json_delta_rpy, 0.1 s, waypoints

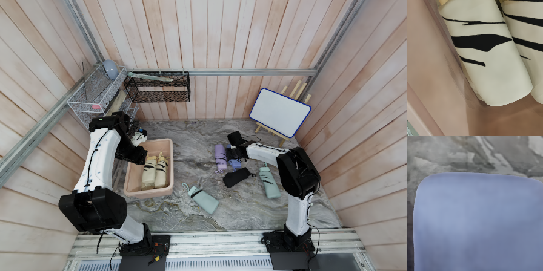R 441 -125 18, 46 4 -88, 8 -100 0, 48. L 294 354 214, 6 1 -100, -31 -95 -3, 65. Camera -49 62 800, 63 -1 -77, -2 -100 0

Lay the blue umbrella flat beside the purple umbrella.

{"right": {"position": {"x": 10.2, "y": -4.9, "z": 3.4}, "rotation": {"roll": 0.0, "pitch": -3.0, "yaw": -1.4}, "grip": 0.05}, "left": {"position": {"x": 0.2, "y": 0.0, "z": -0.6}, "rotation": {"roll": -0.1, "pitch": 0.2, "yaw": -0.3}}}
